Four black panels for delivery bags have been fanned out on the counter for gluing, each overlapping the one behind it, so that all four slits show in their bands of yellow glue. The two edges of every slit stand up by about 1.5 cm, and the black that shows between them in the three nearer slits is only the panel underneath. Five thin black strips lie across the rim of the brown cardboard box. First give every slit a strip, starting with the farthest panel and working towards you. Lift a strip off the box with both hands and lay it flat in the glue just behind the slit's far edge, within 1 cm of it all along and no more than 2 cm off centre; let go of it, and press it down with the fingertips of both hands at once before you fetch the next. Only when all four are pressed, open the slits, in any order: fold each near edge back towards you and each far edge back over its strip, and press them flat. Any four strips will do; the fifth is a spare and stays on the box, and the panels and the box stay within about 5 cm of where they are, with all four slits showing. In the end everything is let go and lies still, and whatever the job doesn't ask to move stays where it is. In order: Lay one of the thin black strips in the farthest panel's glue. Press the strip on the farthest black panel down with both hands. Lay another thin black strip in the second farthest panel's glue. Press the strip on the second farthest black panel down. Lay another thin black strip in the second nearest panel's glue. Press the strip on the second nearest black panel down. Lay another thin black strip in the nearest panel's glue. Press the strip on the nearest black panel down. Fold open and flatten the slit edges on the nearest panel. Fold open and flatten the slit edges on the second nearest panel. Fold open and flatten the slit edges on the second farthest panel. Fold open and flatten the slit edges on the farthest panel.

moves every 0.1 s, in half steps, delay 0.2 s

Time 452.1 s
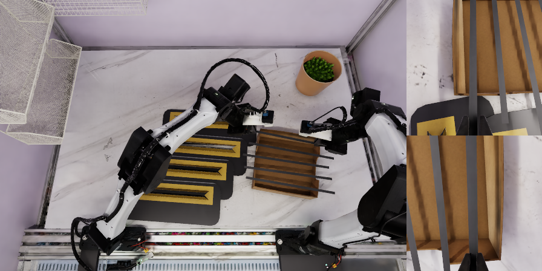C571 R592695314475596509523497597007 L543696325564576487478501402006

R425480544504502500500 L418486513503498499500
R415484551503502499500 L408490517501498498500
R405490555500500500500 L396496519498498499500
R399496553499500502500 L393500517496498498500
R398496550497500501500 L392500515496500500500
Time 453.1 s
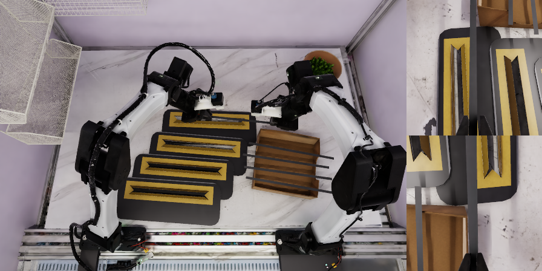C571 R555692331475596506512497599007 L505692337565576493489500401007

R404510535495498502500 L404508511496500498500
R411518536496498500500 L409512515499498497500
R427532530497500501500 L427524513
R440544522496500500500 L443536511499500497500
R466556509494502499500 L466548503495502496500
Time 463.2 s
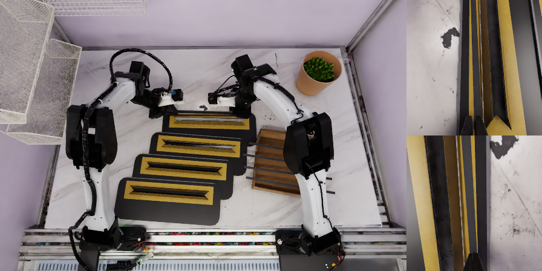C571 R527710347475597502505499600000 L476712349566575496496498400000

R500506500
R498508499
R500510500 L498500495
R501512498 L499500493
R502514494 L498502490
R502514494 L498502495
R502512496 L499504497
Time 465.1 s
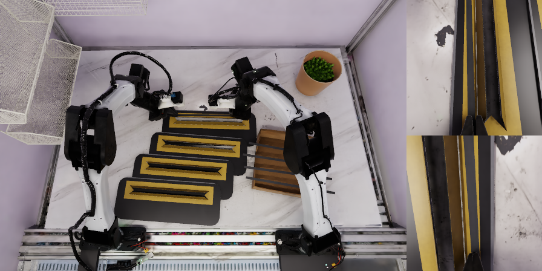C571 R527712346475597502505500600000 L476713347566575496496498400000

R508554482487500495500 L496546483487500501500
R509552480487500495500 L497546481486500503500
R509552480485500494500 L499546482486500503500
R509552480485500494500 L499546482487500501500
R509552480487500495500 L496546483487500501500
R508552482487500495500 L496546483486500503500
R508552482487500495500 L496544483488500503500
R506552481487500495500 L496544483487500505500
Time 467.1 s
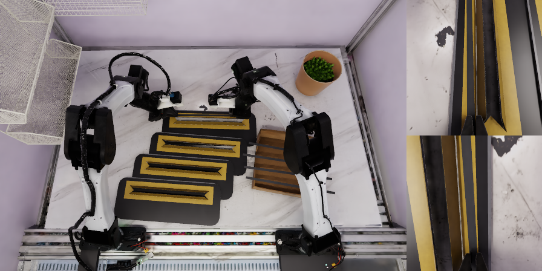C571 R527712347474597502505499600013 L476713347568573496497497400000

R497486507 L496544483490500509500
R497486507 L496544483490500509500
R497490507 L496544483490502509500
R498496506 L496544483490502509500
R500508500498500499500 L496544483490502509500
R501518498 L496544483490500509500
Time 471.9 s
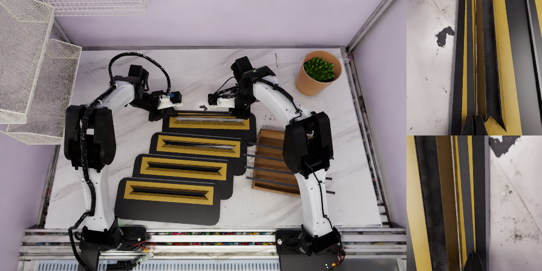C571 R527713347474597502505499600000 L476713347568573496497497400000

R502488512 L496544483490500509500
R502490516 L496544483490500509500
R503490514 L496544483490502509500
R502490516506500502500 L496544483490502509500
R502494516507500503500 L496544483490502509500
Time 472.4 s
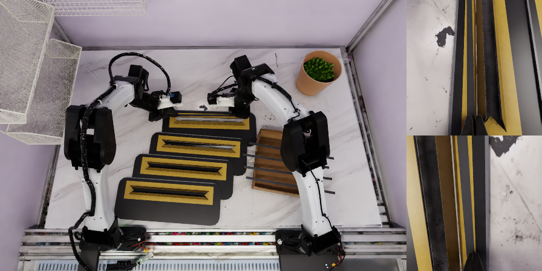C571 R527713348475597499506503600000 L476713347568573496497497400000

R502498516507500503500 L496544483490500509500
R503502514507500503500 L496544483490500509500
R503504512506500502500 L496544483490500509500
R503504512506500502500 L496544483490502509500
R503506512506500501500 L496544483490502509500
R503504512506500501500 L496544483490502509500
R503506512506500501500 L496544483490500509500
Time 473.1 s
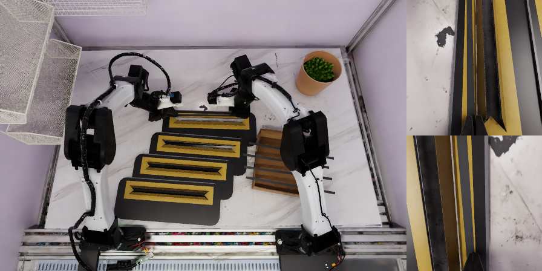C571 R527713348475597499506503600000 L476713347568573496497497400000

R503504512506500501500 L496544483490500509500
R503504512506500501500 L496544483490500509500
R503504512506500501500 L496544483490502509500
R503506512506500501500 L496544483490502509500
R503504512506500501500 L496544483490502509500
R503504512506500501500 L496544483490500509500
R505498509 L496544483490500509500
R507492505503500499500 L496544483490500509500
R505484509504500500500 L496544483490502509500
R503474512506500501500 L496544483490502509500
R503474514506500501500 L496544483490502509500
R502472516508500501500 L496544483490500509500
R503474514508500501500 L496544483490500509500
R503474512508500501500 L496544483490500509500
R501476513507500503500 L496544483490502509500
R500480515509500504500 L496544483490502509500
R501486513507500503500 L496544483490502509500
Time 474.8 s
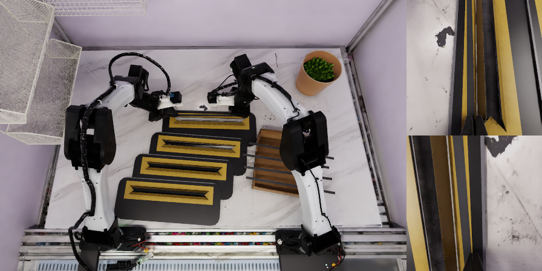C571 R527713348475597499506502600000 L476713347568573496497497400000

R501492509506498502500 L496544483490500509500
R502492505 L496544483490500509500
R502494501 L496544483490500509500
R502494501 L496544483490502509500
R503494499 L496544483490502509500
R502492501 L496544483490502509500
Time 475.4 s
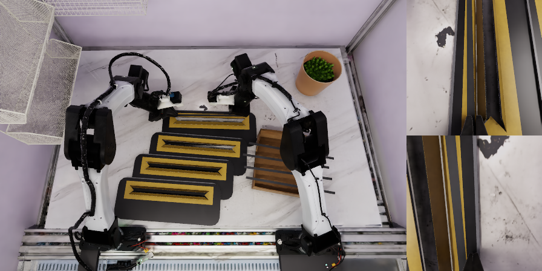C571 R527713350475597501506500600000 L476713347568573496497497400000

R503492499 L496544483490500509500
R502492501 L496544483490500509500
R502490501 L496544483490500509500
R500490500 L496544483490502509500
R500490500 L496544483490502509500
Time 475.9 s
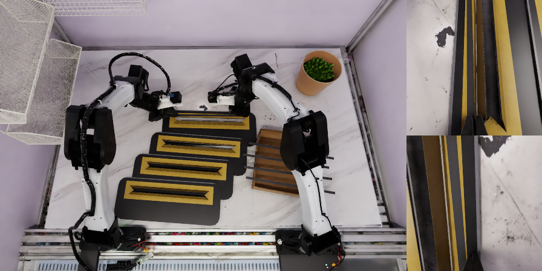C571 R527713350474597501505500600000 L476713347568573496497497400000

R502490501 L496544483490502509500
R500490500 L496544483490500509500
R500492500 L496544483490500509500
R502492501 L496544483490500509500
R500492500 L496544483490502509500
R500492500 L496544483490502509500
R500492500 L496544483490502509500
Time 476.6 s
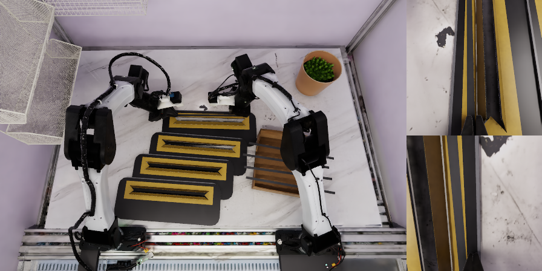C571 R527713350474597501505500600000 L476713347568573496497497400000

R500492500 L496544483490500509500
R499492502 L496544483490500509500
R497492501 L496544483490500509500
R497494501 L496544483490502509500
R497494503 L496544483490502509500
R497496503 L496544483490502509500
R497498501 L496544483490500509500
R497498501 L496544483490500509500
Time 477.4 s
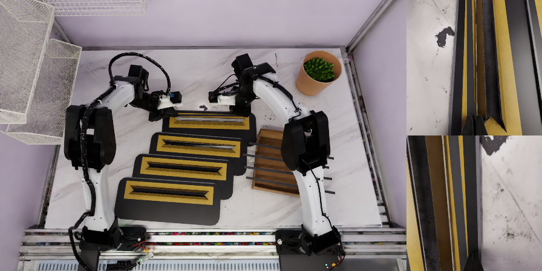C571 R527713349474597501505500600000 L476713347569573496497497400000

R498498504 L496544483490500509500
L496544483490502509500
R497500503 L496544483490502509490
R498502506 L496544483490502509500
R498506506 L496544483490500509500
R498512504 L496544483490500509500
R500516500 L496544483490500509500
R500516500 L496544483490502509500
R501516498 L496544483490502509500
R502516496 L496544483490502509500
R502516496498502499510 L496544483490500509500
R502516496498502499510 L496544483489500511500
R502514496498502499508 L496544483490500509500
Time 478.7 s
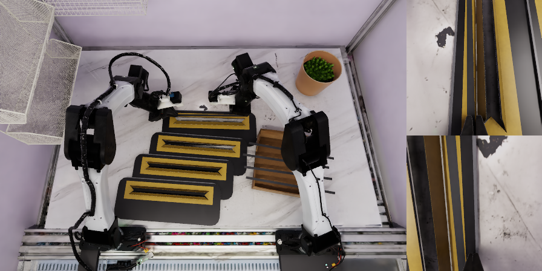C571 R527712350474596502505499600002 L476713347569573496497497400000

R501508498 L496544483490502509500
R501506498 L496544483490502509500
R502506496 L496544483490502509500
R502506496 L496544483489500511500
R502506496 L496544483489500511500
R502506496 L496544483490500509500
R502506496 L496544483490502509500
R501506498 L494544482490502509500
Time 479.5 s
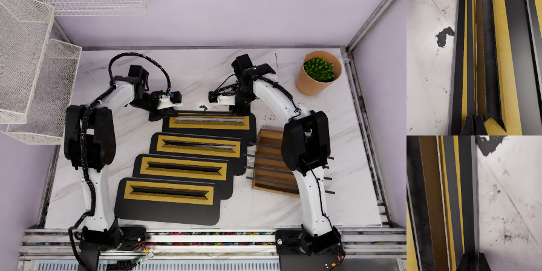C571 R527713350474596503506499600010 L476713347569573496497497400000

R501506498 L496544483490502509500
R501506498 L496544483489500511500
R501506498 L496544483489500511500
R501506498 L496544483489500511500
R501506498 L496544483490502509500
R501504498 L496544483490502509500
R501504498 L496544483490502509500
R501504498 L496544483489500511500
R501504498 L496544483489500511500
R501504498 L496544483489502511500
R501504498 L494544482490502509500
R501504498 L496544483490502509500
R501504498 L496544483489500511500
R501504498 L496544483489500511500
R501504498 L496544483489500511500
R501504498 L494544482490502509500
R501504498 L494544482490502509500
L496544483489502511500
R501504498 L496544483489500511500
R501504498 L496544483489500511500
R501504498 L494544482489502511500
R502504496 L494544482489502511500
R501502492 L496544483489502511500
R502502490 L496544483489500511500
R502500490 L494544482489500511500
R501498492 L496544483489502511500
R501498492 L496544483489502511500
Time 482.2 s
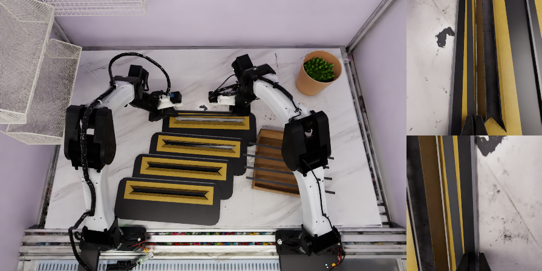C571 R527713350474596503506498600010 L476713347569573496497497400000

R503498493 L494544482489502511500
R503498493 L494544482489502511500
R503498493 L496544483489500511500
R503498493 L494544482489500511500
R503498493 L496544483489500511500
R503498493 L494544482489502511500
R503498493 L494544482489502511500
R503498493 L494544482489502511500
R503498493 L494544482489500511500
R503498493 L496532490492500509500
R503498493 L496518494496500509500
R503498493 L498500504501500507500
R503498493 L499482513508500508500
R503498493 L499480513508500508500
R503498493 L498478514508500508500
R503498493 L498478514508500508500
R503498493 L498478514508500508500
R504496491 L498478514508500506500
R504496491 L498478514508500506500
R504494491 L498478514508500506500
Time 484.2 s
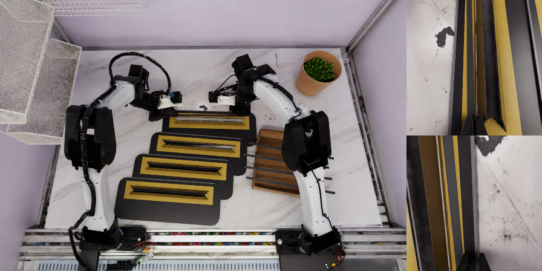C571 R527713350474596503506498600010 L476713347568573495497497400000

R502492490 L498478514508500506500
R502490490 L498480514507500503500
R504488491 L499480513508500501500
R504488491 L501480507
R504488491 L503482503
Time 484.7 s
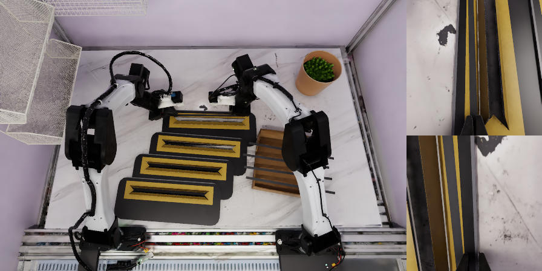C571 R527713350474596503506498600010 L476713349565576497496499400000

R504488491 L504488502
R504488491 L504496502
R504488491
R504488491
R504488491
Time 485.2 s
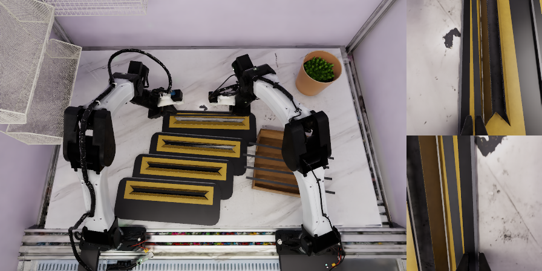C571 R527713350474596503506498600010 L476711349565576498496501400000

R504488491
R501490492
R502490496
R501490498
R499490502
R498490504
R498490506
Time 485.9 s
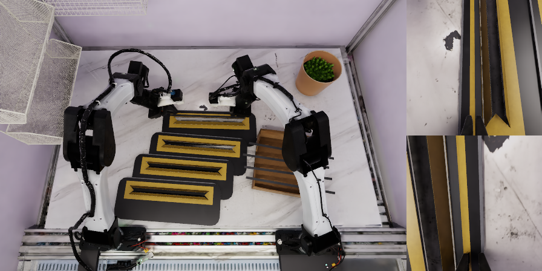C571 R528713348475597501506501600010 L476710349566575498496501400000

R498490506 L500504500
R498490506 L498504499
R498490506 L499504497
R498490506 L499504497
R498490506 L499504497
R498490506 L499504497
R498492506 L499504497
R498494506 L501504498
R498494506 L501504498
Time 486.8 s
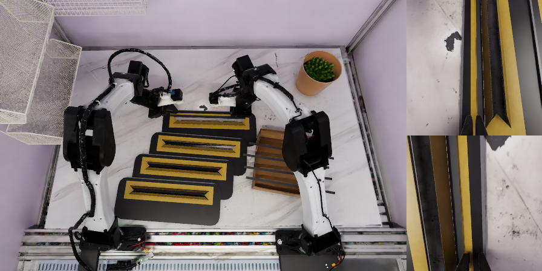C571 R528713348475597501506501600010 L476710349566575499496501400000

R497496507 L499504497
R497498507 L499504497
R497498507 L499504497
R495498507 L501504498
R496498505502498501490 L499504497
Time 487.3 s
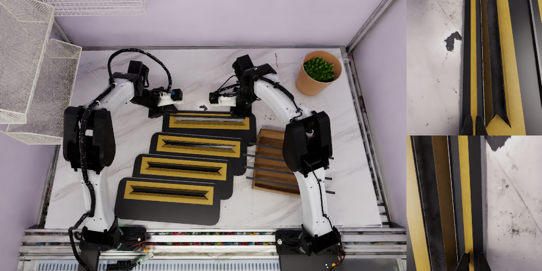C571 R528712348475597501506501600010 L476710349566575499496501400000

R498498506502498501490 L499504497
R498498506 L499504497
R498498506 L501504498
L499504497
R499504497502500501500 L500508496497500501500
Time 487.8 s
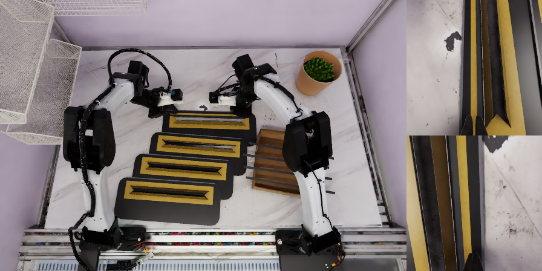C571 R528712349475597502506500600000 L476710349566575499496501400000

R500508489 L499512493495500502500
R500508478 L498514490493500501500
R498502473 L498516490493500501500
R498498480 L498512490
R494496489 L499506491
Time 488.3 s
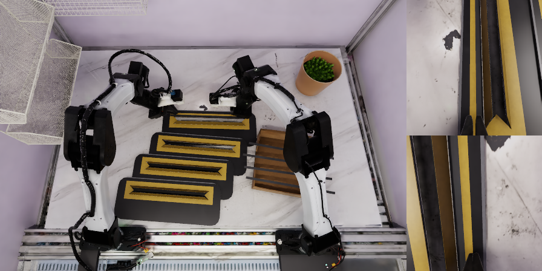C571 R528713347475597502506500600000 L476712349566575498496500400000

R496500494 L499504493
R499506493 L499506493
R499506493 L499506493
R499506493 L499506493
R497506492 L499508493
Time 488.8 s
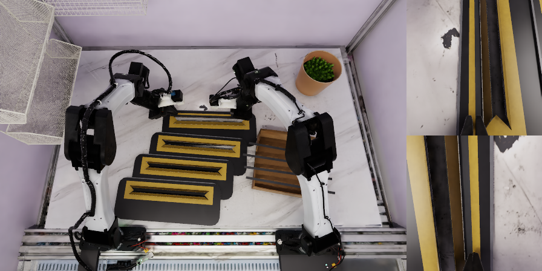C571 R528712346474597503506499600000 L476712349566575497496500400000

R499510493 L499510493
R499514491496500498500 L499512493
R501518487 L499514493
R504534480491500496500 L498522490495500502500
R507548475487500495500 L497532486491500501500
R507552473485500494500 L497540481488500502500
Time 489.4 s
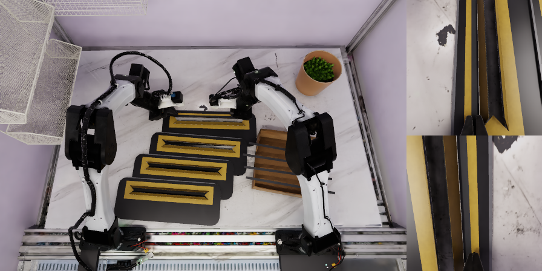C571 R528712346474597503506499600000 L476713348566575496496498400000

R508558471483500493500 L497548477488500503500
R507558473485500494500 L497548477489500506500
R507558473485500494500 L497548477488502508500
R507558473485500494500 L497548477489502511500
R508558471483500493500 L497548477489502511500
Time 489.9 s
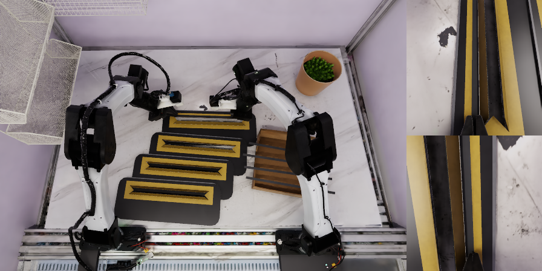C571 R528713346474597502506499600000 L476713348569572496497497400000

R508558471485500494500 L497548477489502511500
R507556473485500494500 L497548477489502511500
R507556473485500494500 L497548477489502511500
R507556473485500494500 L497548477489502511500
R507556473485500494500 L497548477489502511500
R507556473485500494500 L497548477489502511500
R506542476487500495500 L496536483492502509500
R503528482491500496500 L498524488495502511500
R500506489494500498500 L500504496501502509500
R497486497500500500500 L499484502503502508500
R498468488496500498500 L500466496501502509500
R502452481493500497500 L498448488496502509500
R502420481493500497500 L498410490496502509500
R502394486 L500374496501500507500
R502384494504500502500 L507350509511500505500
